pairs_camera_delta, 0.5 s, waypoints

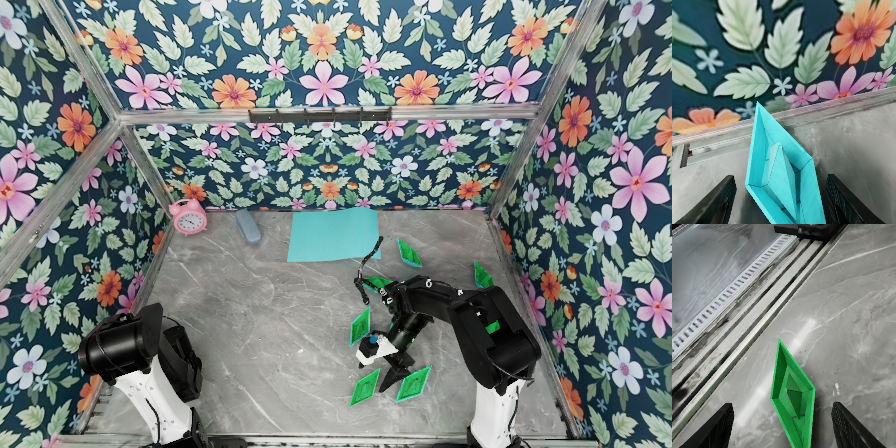R 87 355 792, -56 83 8, -57 -45 69, 68. L -505 341 884, -88 0 48, 33 -72 60, 66. Camera 910, -3 -65 -76

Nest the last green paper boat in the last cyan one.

R: position x=-14 y=+6 z=-7 rotation rx=-2.0 ry=-3.3 rz=+0.4 grip=+1 | L: position x=+0 y=+0 z=+0 rotation rx=+0.1 ry=+0.0 rz=+0.0 grip=-1
